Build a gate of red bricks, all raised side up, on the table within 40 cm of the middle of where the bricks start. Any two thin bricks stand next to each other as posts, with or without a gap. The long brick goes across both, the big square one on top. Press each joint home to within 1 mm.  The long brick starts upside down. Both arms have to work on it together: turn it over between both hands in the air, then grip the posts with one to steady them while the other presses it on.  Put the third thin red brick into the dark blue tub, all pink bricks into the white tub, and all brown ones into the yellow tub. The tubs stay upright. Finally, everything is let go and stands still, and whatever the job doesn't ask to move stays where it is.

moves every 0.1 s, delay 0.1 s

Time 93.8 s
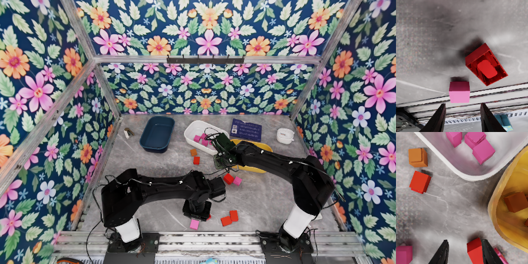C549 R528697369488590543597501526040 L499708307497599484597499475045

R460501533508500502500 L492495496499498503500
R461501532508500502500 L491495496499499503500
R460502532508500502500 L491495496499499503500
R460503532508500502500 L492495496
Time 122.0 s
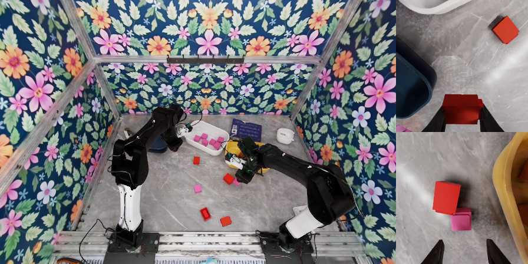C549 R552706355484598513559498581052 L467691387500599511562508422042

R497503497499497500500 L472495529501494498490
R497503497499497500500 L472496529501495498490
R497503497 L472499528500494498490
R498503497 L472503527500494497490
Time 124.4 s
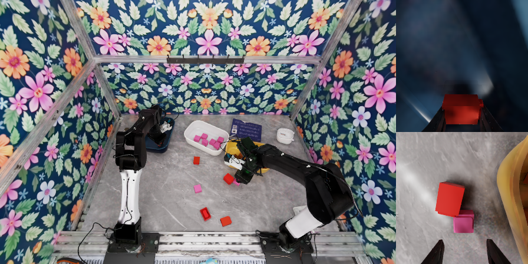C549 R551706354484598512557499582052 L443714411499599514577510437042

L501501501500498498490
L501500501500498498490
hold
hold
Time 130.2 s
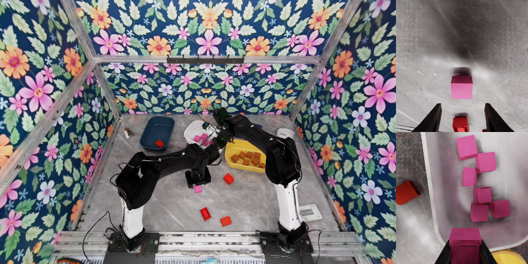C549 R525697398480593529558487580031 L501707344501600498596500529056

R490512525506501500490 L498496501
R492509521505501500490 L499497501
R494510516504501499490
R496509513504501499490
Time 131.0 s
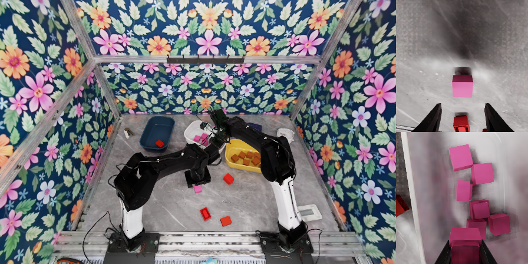C549 R522703404478592533558485580031 L500706344500600500596499529056

R500517506
R501519505
R501517505
R501514505
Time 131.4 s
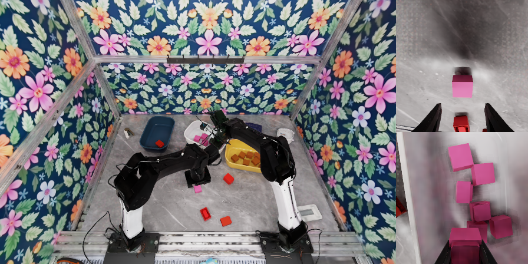C549 R521705404478591534558484580031 L500706344500600500596499529056

R501511506
R501510505
R501510505
R501510504
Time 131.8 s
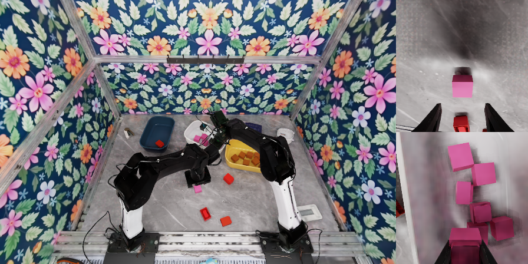C549 R521705404478591534558484580031 L500706344500600500596499529056

R501509503
R501505502
hold
hold
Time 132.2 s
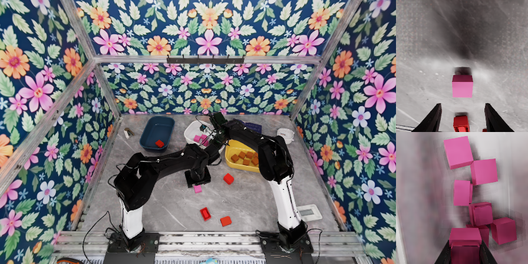C549 R522708405480592535559483579031 L500706344500600500596499529056

hold
hold
hold
R500499500500500500515 L500514500499501500512
R500499500500500500515 L500528500499500500512
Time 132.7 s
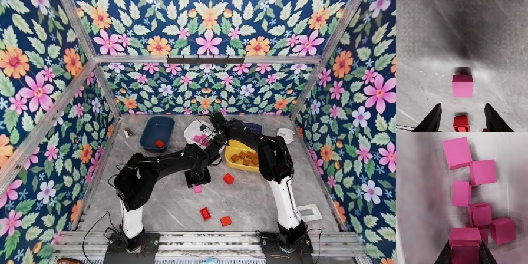C549 R522708405480591535559482579031 L500706344501600501596499529059

R500484499500500500514 L500535500499500500506
R500469499 L501536501
R500468499 L503526503
R506460494500502501515 L503516503
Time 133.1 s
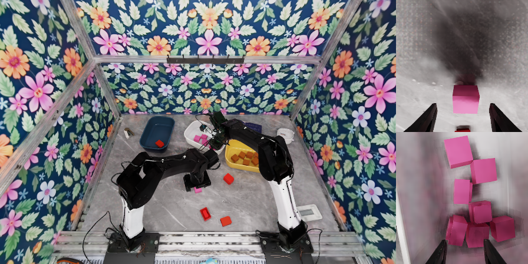C549 R522706405480592534559483579045 L499714343500600500596500529068

R515460484499505501515 L502509502
R519457480499506501509 L501508501
R525455475500509503500 L499507500
R531460472500511503500 L498507499
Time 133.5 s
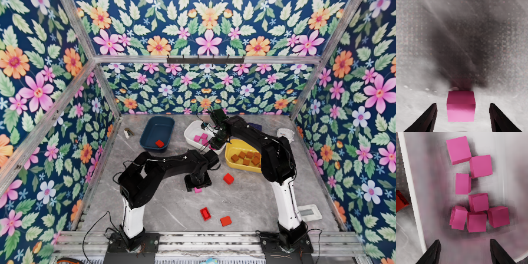C549 R524700401482593532561485578060 L501716344501600501596498529068

R534471470499512503500 L498507499
R534477470499513502500 L498507498
R537480471499515503500 L499506498
R535480474500515503500 L499503498
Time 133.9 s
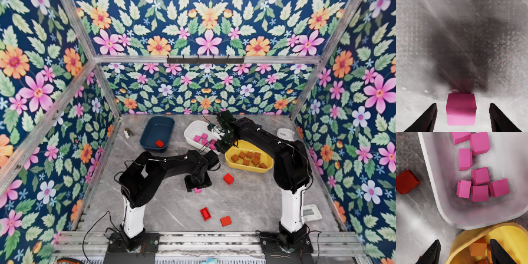C549 R532695390484594531568488572060 L500717344501600501596499529068

R535479475501515503500 L500500500500501500485
R534479475502515504500 L500500500500501500485
R534482475502514503500 L501499500500501500491
R534483475502514503500 L500499500500500500460
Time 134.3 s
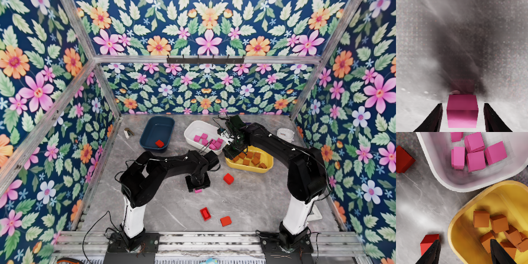C549 R542693380487595529577491563060 L500718344500600500596500529053

R534483475502515503500 L500499500500500500460
R533485475501514503500 L500499500500500500467
R534486473501514503500 L500499500500500500471
R536487471500515503500 L500499500500500500471
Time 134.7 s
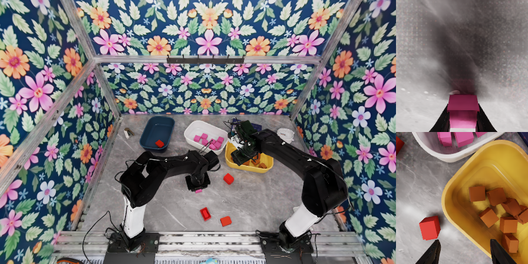C549 R551692371489595530585493553060 L500718344501600500596500529031

R535489470499514502500 L500499500500500500471
R535489468499514502500 L500488502500501500490
R534491467498514502500 L500476504501501500490
R533492466498513502500 L501467505
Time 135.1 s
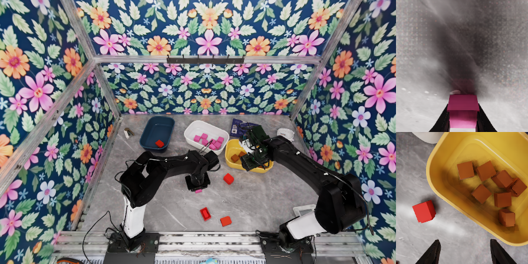C549 R560690362492595530591495541060 L500717343500600499596500528031

R534492466498513502500 L504461516505504499490
R533492465497513502500 L504459526508507499490
R532493465497513502500 L503458532510508499490
R530494465496512502500 L501461538512509499490
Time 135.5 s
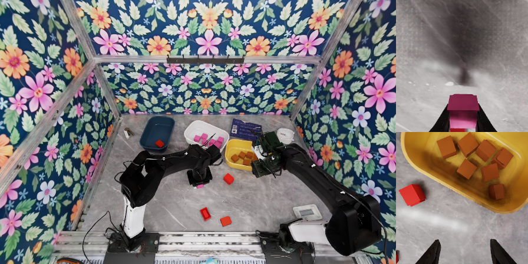C549 R571689353495595530596496529060 L503709348501600502597498524031

R528495465496511502500 L499465540513511500490
R526496466496510502500 L499469540513511501490
R520496471497508503500 L501471542513512501490
R516497475497506503500 L502474544513512501490
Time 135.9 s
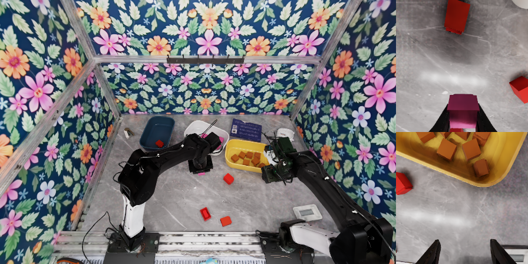C549 R580688345498596529599497517060 L504699359505599513599493514031

R512497479497505502500 L502478543513512502490
R507498484498502502500 L502480545513512502490
R503498488 L504480547514512501490
R501498491 L505481547514512501490
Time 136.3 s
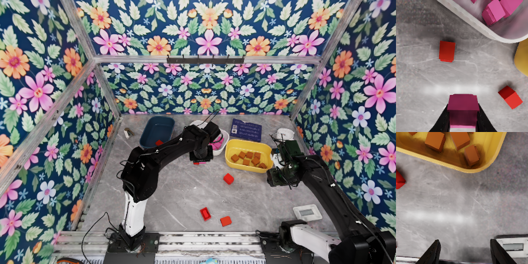C549 R583687341499596527599498511060 L505693369507597522600492503031

R500497492 L506485550515513500490
R501497493 L508488553516513500490
R501497494 L509491554517513499490
R500499496 L510495556518513498490
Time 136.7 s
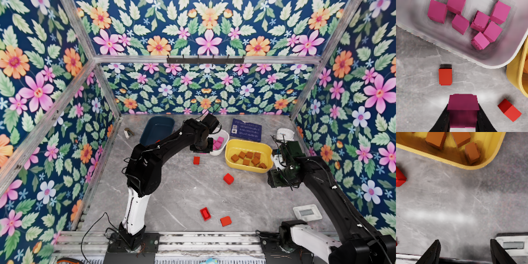C549 R584687339498596527599499511060 L507691383511595531599492489031

L511498557518513498490
L513498557518512497490
L514499558518512496490
L515500557518513496490
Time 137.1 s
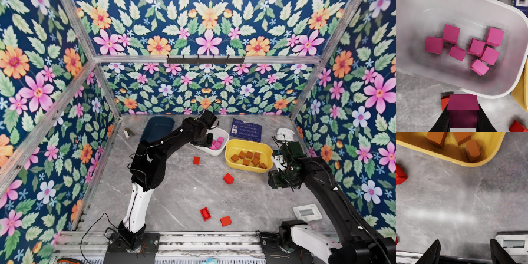C549 R584687338497596526599500511060 L508694396515591539597495476031

L516499556518513495490
L517501556518513495490
L517502556519513495490
L516501554518512494490
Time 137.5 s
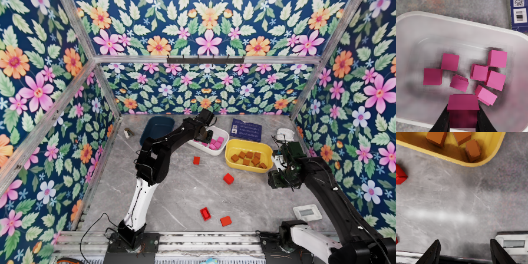C549 R584687338497596526599500511060 L509699408519587546594497466031

L515503547517511494490
L514501540515509495490
L513499534514507495490
L513496530512506495490
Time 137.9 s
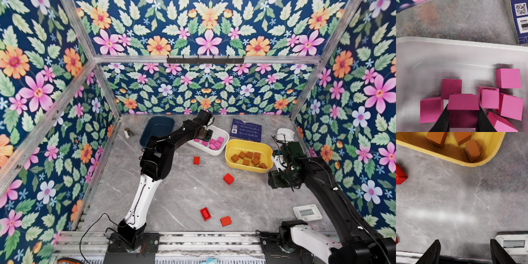C549 R584687338497596526599500511060 L511707419526582551590500456031

L511494526511504495490
L509493523510503495490
L507493519509502495490
L506495516507501495490
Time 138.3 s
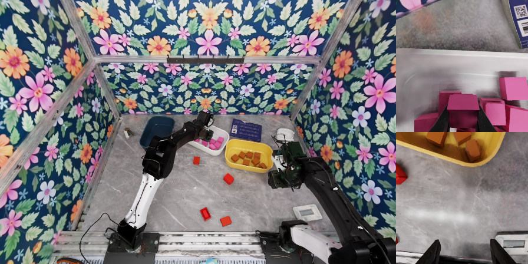C549 R584687338497596526599500511060 L513710423529579554588501452031

L505499514506500496490
L503503512505500496490
L503504511505500497490
L502503510504500497490
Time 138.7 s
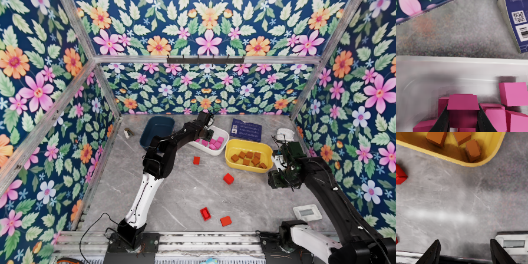C549 R584687338497596526599500511060 L514710425530577556588501452031

L501502509504500497490
L501503508503500498490
L501503507503500498490
L500503507
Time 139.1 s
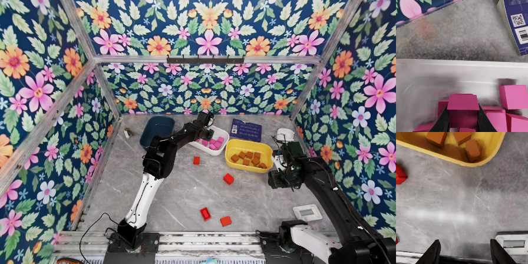C549 R584687338497596526599500511060 L514710425531576557587501452031

L500503506
L499503504
L499503501
L499503500
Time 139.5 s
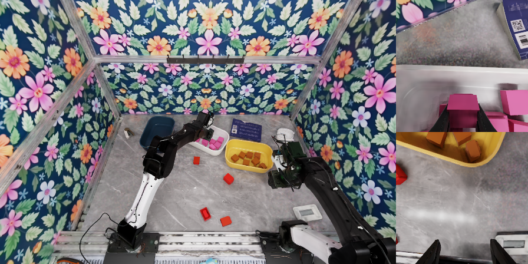C549 R584687338497596526599500511060 L515710427533574559587500452031

L499503499
L499503498
L499503498
L499503498
L499503498
L499503499
L499503498
L499503498
L499503498
L499503498
L499503498
L499503498
L499503498
L499503498
L499502498
L499503498
R492502496498499499500 L499502498499500501516
R484504491496498499500 L499502498499500501516
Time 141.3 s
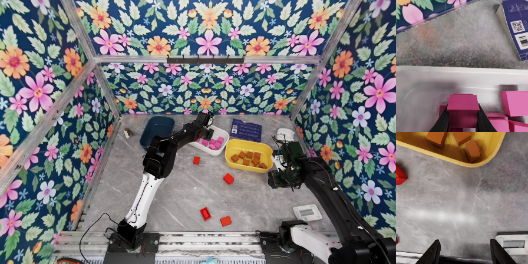C549 R583687338497596526599500511060 L515710427533574559587500451031

R473507484493498499500 L499493498499500500514
R469510479490499498500 L502474503
R469512476488500497500 L503457503503500498519
R470513475488502496500 L502444503503499498519
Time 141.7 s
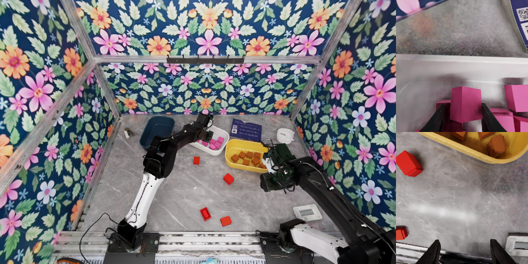C549 R573688335494597522598501519060 L513714425531577556587500451050

R471511475489503496500 L501432498507497496510
R471510476489503495500 L501423493511496494500
R483506484492504496500 L502427496513496493500
R482504486493504496500 L501424493516494492500
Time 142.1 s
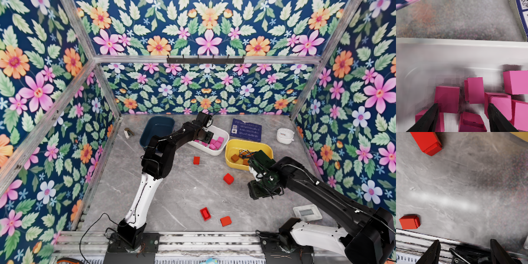C549 R562692327496599510597501524060 L510711420527581552588501453064

R476502485494502497500 L502428487519493491500
R467503481492499497500 L501435477520492491500
R464504480491500497500 L502433478523491489500
R463504480491501498500 L503431483526490487500
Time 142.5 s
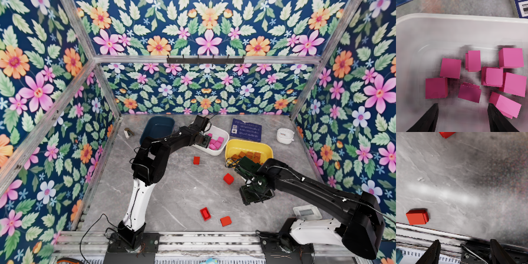C549 R554695322500600503596499526060 L506707409523580555590504457064

R461503479491501498500 L501433484526489486500
R461504479491500499500 L500439483525488487500
R461505479490500499500 L499445480524488487500
R463509480490500499500 L498452479523488488500
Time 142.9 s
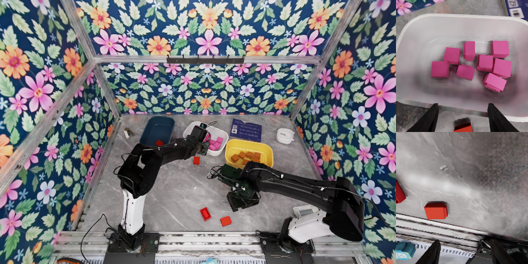C549 R542698315503600494595499530060 L503702398520572566593506465064

R465511480491500498500 L498454479523488487500
R473514484493500499500 L498455483525487486500
R481517488495500499500 L499457485526487484500
R489516493497501500500 L500464488526486484500
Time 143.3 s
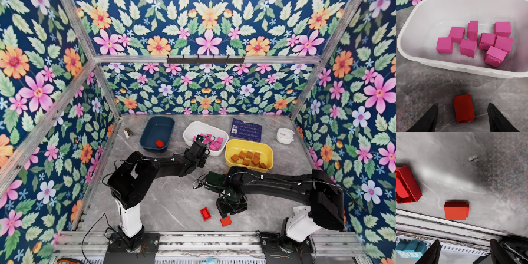C549 R533703310505599486595500532060 L498706384514567573596510472064

R495515495 L502469492525487484500
R500512495 L506463502522489484500
R502508495498500497500 L507465506521490483500
R502505495498500497500 L508469507520491484500
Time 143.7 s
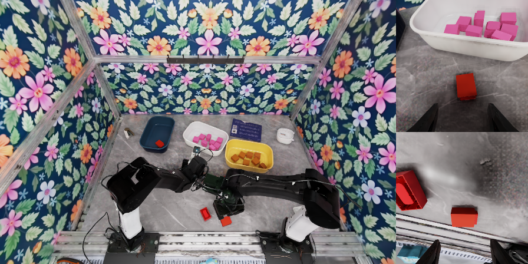C549 R530706310502599486595502531060 L496709377509558581598511481064

R503504494498500497500 L506478503518492486500
R503504494498500496500 L508479504515493488500
R504504494498500496500 L509477510513494488500
R504503495498500496500 L511474514513495487500
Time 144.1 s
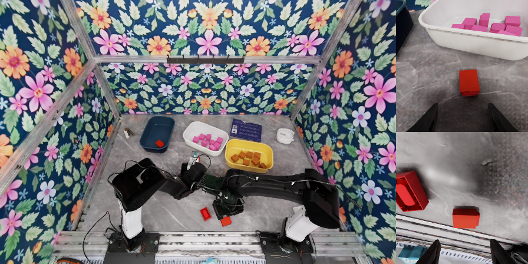C549 R530706310502599486595503531060 L494712375507552585598510486064

R504502497498500497500 L511477513512496488500
R504500498 L510480512511497489500
R502500499 L509478511510497489500
R501499499 L510477512510497490500
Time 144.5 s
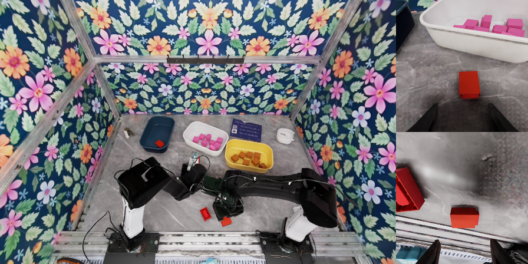C549 R531707309505599484595500531060 L495714376506549587599508488064

L510477514510497490500
L511479514509498490500
L511477514509498490500
L512473513509498490500
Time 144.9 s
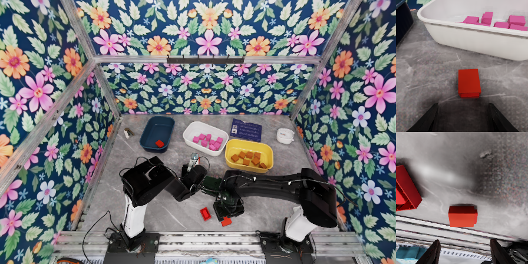C549 R531707308506599484595500531060 L495716376506549587599508489064

L512470513509498490500
L512470513509498490500
L512470513509498490500
L511470513509498490500
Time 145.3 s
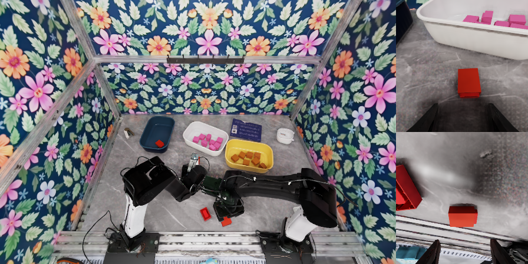C549 R531707308506599484595500531060 L495717376506549587599508489064

L511472512509498491500
L508477509507499492500
L505483505505499495500
L502489502503500497500
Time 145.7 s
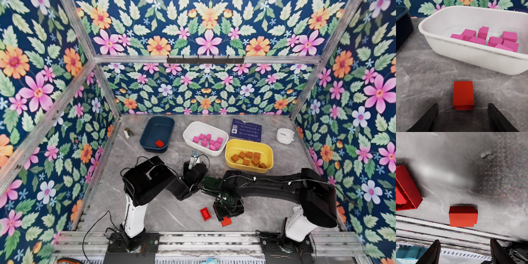C549 R531707308506599484595500531060 L497712379508544590599503490064

L501492501
L501496500
hold
L500502499
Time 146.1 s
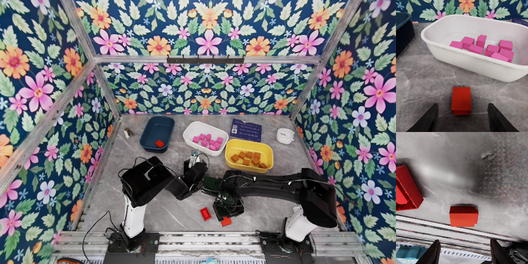C549 R531707308505599484595500531060 L498709379509540591600499491064

L500502499
L500502499
L500502499
L500502499
L500502499
L499502499
L499502499
L500502499
L500502499
L500502499
L499502499
R500509500 L499503500
R500518499 L499504500
R501526498 L499507501
R503531497 L499509502
R503528497 L499510502499500501500
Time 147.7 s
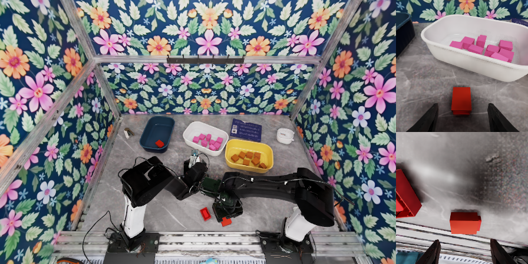C549 R530710309505599484595500531061 L498709379509540591600500491064

R500523498 L499510502
R500515499 L499510502
R501509499 L499509502
R502506499 L499509502
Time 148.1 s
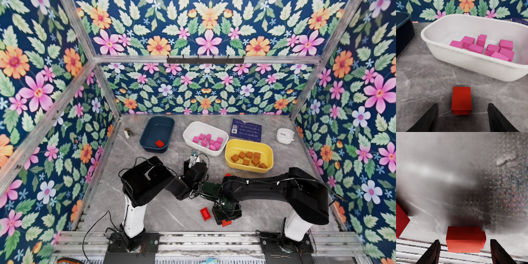C549 R530717308505599484595500532061 L498710380509541591600500491064

R504506498 L499507502
R506506498 L501510506
R506505498 L503514511
R505504498 L503517513
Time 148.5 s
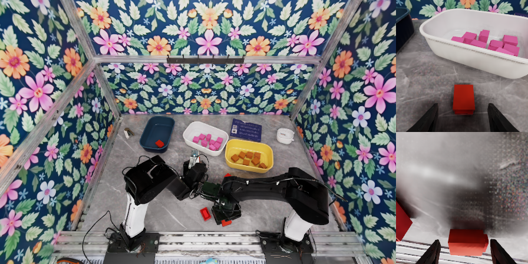C549 R530717308504599484595501532061 L497713380508542591600501491064

R502502499 L503515513
R501501500500501500460 L504505509
R501500500500500500460 L504499505
R501500500500500500460 L504496502
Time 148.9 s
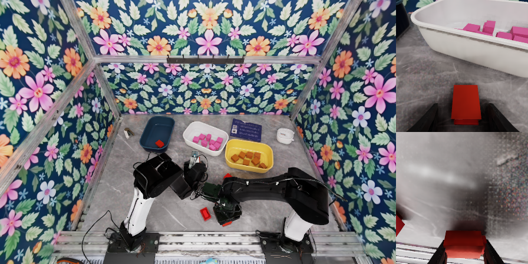C549 R531718308505599484595500531042 L497719384507542590600501491064

R501500500500500500460 L503497501
R501492500500500500460 L502499501
R501484500500500500460 L502499501
R504476503500495500490 L502499501500500500484
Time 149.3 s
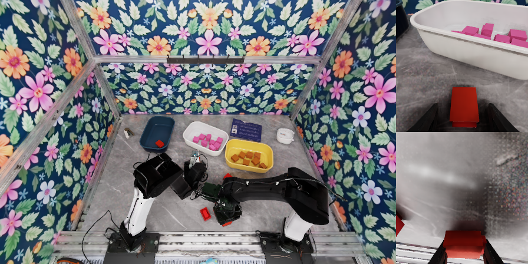C549 R531718307505599484595500531042 L498718384508542591600501491064

R506468508501491501490 L501499500500500500484
R508470514501484502490 L501500499499500500460
R511476517501479502490 L500501499499500501460
R515486518501478501490 L500501499499500501467
